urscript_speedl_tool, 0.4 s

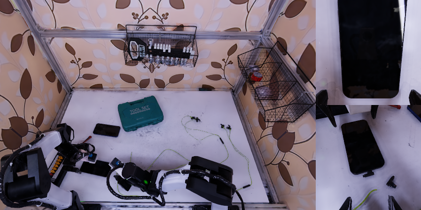R -180 832 276, -73 57 39, 48 2 88, 37. L -370 858 336, 23 97 -6, -19 -1 -98, 92. Camera 890, 0 77 64, 100 0 0

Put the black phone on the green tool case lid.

speedl(in_tool([0.000, 0.000, 0.000, 0.00, 0.00, 0.00]), a=5) # right
rq_move(152) # right
speedl(in_tool([-0.004, -0.001, 0.015, -0.01, 0.00, 0.01]), a=5) # left
rq_move(0) # left
